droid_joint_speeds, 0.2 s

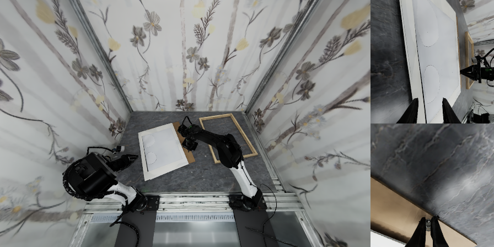R joints 44 136 112 -65 0 72, 331 18 16, -1 0 -100, -48 -88 0, 8. L joints 52 97 45 -50 59 32, 245 387 71, 59 -62 -52, 11 -57 81, 32. Camera -55 61 802, 63 -1 -77, -1 -100 1

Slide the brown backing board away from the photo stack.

[0.10, -0.23, -0.23, 0.09, -0.01, 0.20, 1.00, 0.00, 0.00, 0.00, 0.00, 0.00, 0.00, 0.66]
